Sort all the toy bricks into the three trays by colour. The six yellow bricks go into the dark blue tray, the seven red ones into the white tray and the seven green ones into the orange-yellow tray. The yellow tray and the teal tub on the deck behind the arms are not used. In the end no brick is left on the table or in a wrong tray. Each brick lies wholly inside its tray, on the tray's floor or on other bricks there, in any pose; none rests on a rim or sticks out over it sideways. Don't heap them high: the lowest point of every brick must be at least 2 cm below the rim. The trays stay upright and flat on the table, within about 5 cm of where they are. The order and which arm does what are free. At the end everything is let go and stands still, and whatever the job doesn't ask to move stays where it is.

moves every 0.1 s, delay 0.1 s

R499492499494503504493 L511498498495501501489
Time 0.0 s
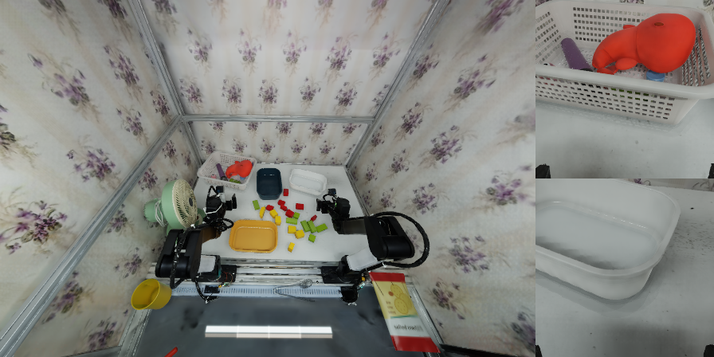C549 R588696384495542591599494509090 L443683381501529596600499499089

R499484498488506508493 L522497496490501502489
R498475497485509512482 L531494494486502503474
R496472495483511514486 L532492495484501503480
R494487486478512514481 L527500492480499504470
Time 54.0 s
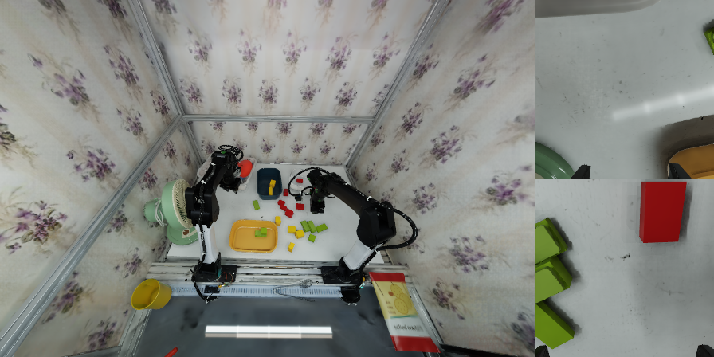C549 R566689363503599511503489599081 L453678381501600499596499472043

R497503456493474501500
R496501466495480502500
R495502473496483503500
R495503476497486503500
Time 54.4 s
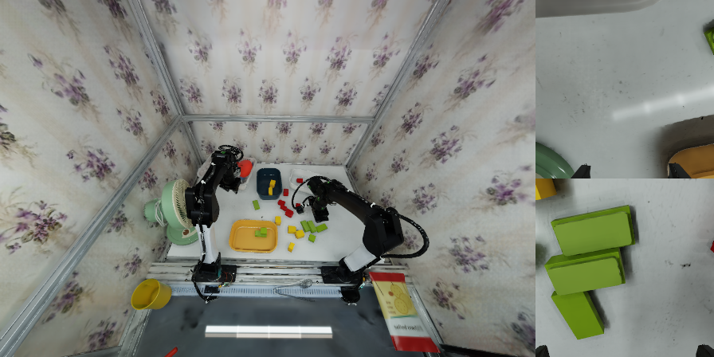C549 R567693352504600503481498598081 L453678381501600499596499472043

R495502478497488503500
R494502484498489504500
R493502490499491504500
R493502491500492504500
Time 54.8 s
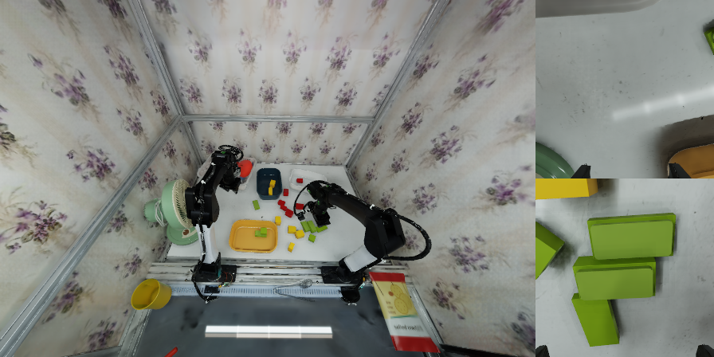C549 R568696348504600500473501596081 L453678381501600499596499472043

R493501493500494504500
R492502494500496504500
R492501495500497504500
R493502494500498504500
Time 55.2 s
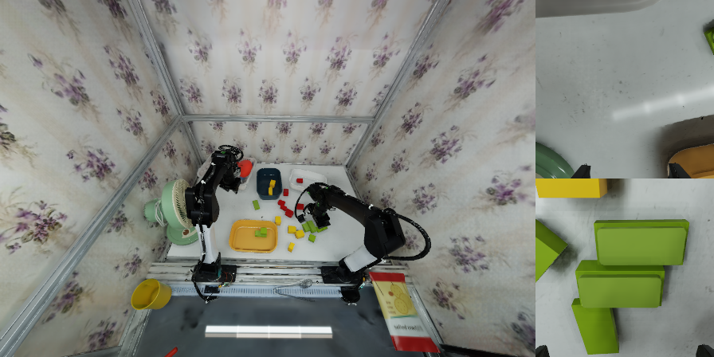C549 R568698348504600500469501595081 L453678381501600499596499472043

R493503494499498504500
R493502494499498504500
R493499495499498503500
R494498494499499503500
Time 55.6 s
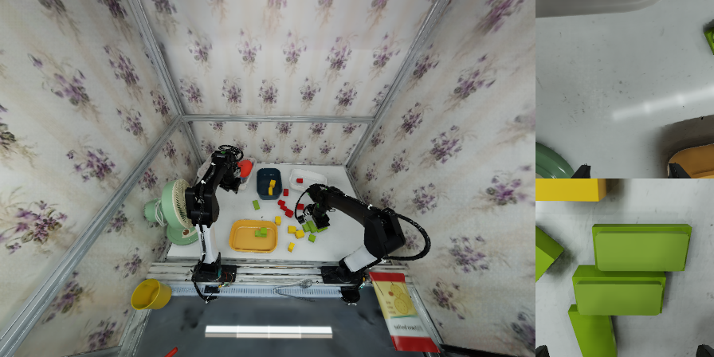C549 R567700348503600501468500595081 L453678381501600499596499472043

R494498494499499503500
R494498493499499503500
R494498493498499503500
R495497494
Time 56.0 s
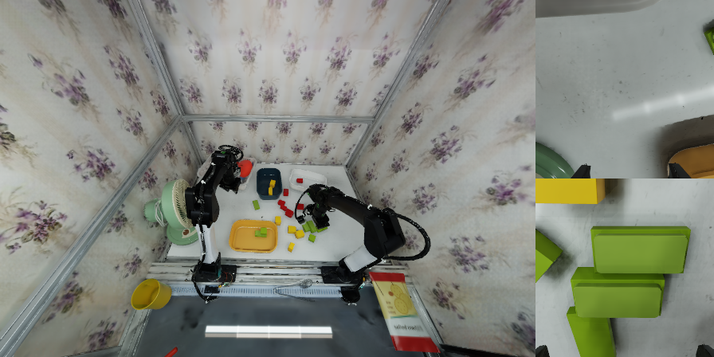C549 R567700348502600500468501595081 L453678381501600499596499472043

R497496496
R498496497
R499496497
R500496498
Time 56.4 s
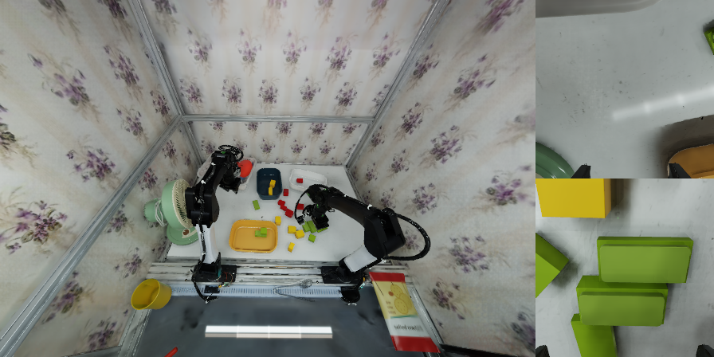C549 R566700347501600499467501595081 L453678381501600499596499472043

R501497500
R501498501
hold
hold
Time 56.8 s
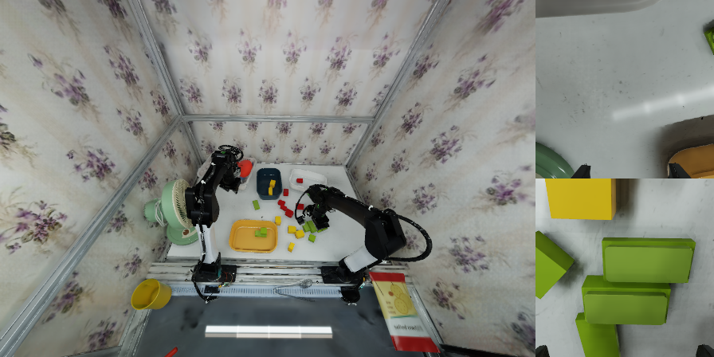C549 R566699346500600499467501595081 L453678381501600499596499472043

R501509502501501500500
R502517502501502499500
R502523502
R502523503501503499500
R501521505501503499500
R501520505501503499500
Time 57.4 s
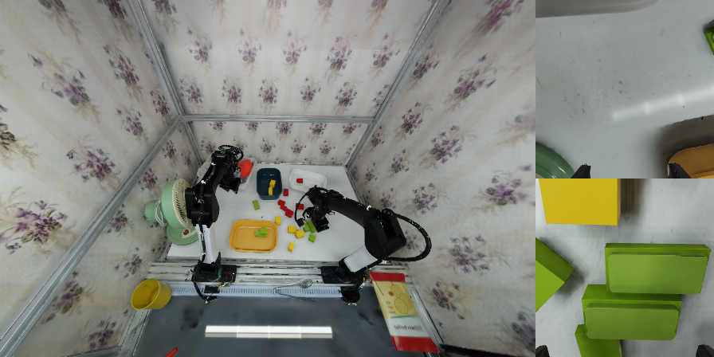C549 R566704346500600499468501595081 L453678381501600499596499472043

R501520504500503499500
R501519504500503499500
R501516503
R502516503
